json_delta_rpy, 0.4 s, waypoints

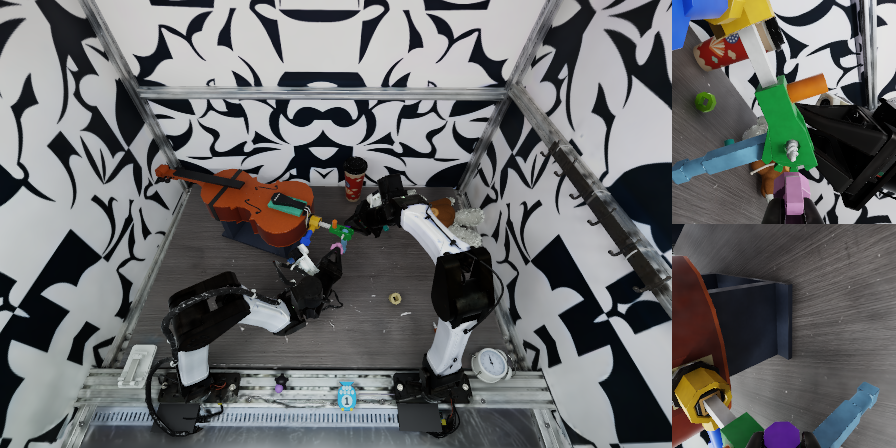R 418 -92 178, 28 67 -69, -25 -64 -72, 15. L 323 -49 171, 93 -36 -1, -13 -35 93, 6. Camera -137 -39 897, 61 -1 -79, 0 -100 1

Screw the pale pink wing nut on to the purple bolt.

{"right": {"position": {"x": -15.3, "y": 7.2, "z": -3.7}, "rotation": {"roll": 0.2, "pitch": 2.9, "yaw": 1.6}, "grip": 0.00}, "left": {"position": {"x": 13.0, "y": -3.8, "z": -1.0}, "rotation": {"roll": -1.8, "pitch": -0.8, "yaw": 0.5}, "grip": 0.00}}
